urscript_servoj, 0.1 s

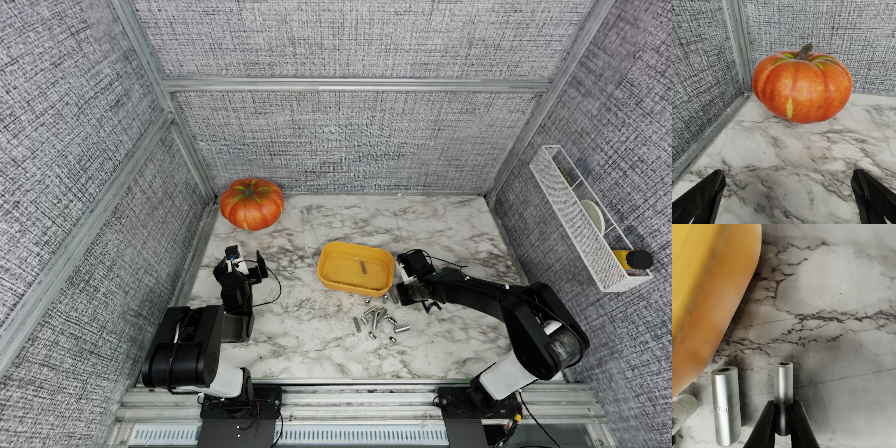R joints 28 93 47 -23 4 11, 298 -160 19, 35 9 -93, 28 -96 1, 11. L joints 2 87 14 63 -12 -2, 366 350 124, 96 23 -18, 23 -97 0, 92. Camera -109 66 872, 63 0 -78, 0 -100 0
servoj([0.4865, 1.6220, 0.8131, -0.3944, 0.0630, 0.1945]) # right
rq_move(224) # right
servoj([0.0424, 1.5121, 0.2367, 1.0942, -0.2029, -0.0347]) # left
rq_move(0) # left

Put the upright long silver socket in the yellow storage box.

servoj([0.4864, 1.5085, 0.9251, -0.5806, 0.0627, 0.1857]) # right
rq_move(255) # right
